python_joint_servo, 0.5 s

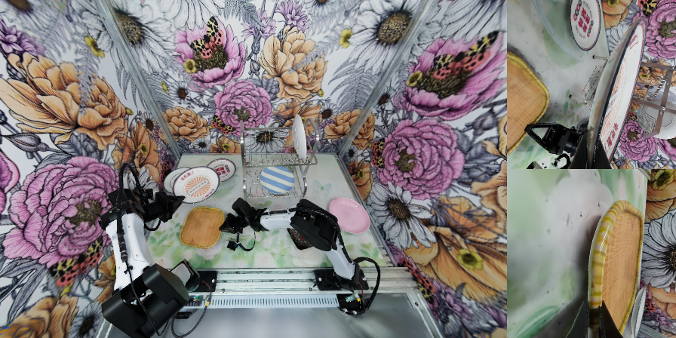R joints 59 128 74 13 -29 -103, 207 203 29, -8 82 -57, 11 58 81, 10. L joints 41 65 57 -60 57 -26, 257 344 232, 69 -51 -51, 44 -27 86, 6. Camera -65 57 796, 65 -1 -76, -1 -100 0
right.servo_j([1.035, 2.230, 1.295, 0.227, -0.513, -1.804])
right.gripper.move(0.010)
left.servo_j([0.722, 1.143, 0.989, -1.053, 0.989, -0.461])
left.gripper.move(0.006)

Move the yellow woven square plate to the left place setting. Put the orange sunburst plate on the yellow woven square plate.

right.servo_j([1.033, 2.224, 1.297, 0.218, -0.516, -1.800])
right.gripper.move(0.020)
left.gripper.move(0.000)
